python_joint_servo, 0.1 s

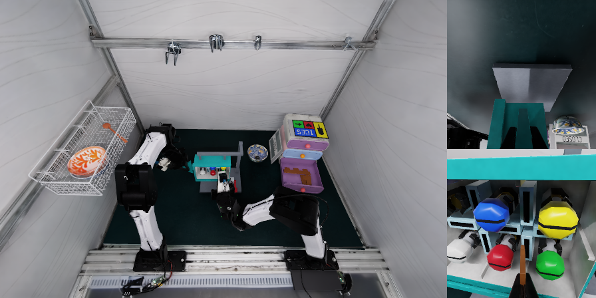R joints 66 118 53 54 53 11, 315 71 128, 97 21 -12, 21 -98 -4, 3. L joints -2 111 97 -76 24 -92, 363 226 145, -2 -42 -91, 100 0 -2, 10. Camera -125 64 865, 64 -2 -76, -1 -100 1
right.servo_j([1.154, 2.058, 0.924, 0.937, 0.928, 0.197])
right.gripper.move(0.003)
left.servo_j([-0.040, 1.930, 1.693, -1.334, 0.427, -1.600])
left.gripper.move(0.010)

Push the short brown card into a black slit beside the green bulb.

right.servo_j([1.133, 2.055, 0.925, 0.930, 0.896, 0.197])
right.gripper.move(0.000)
left.gripper.move(0.000)
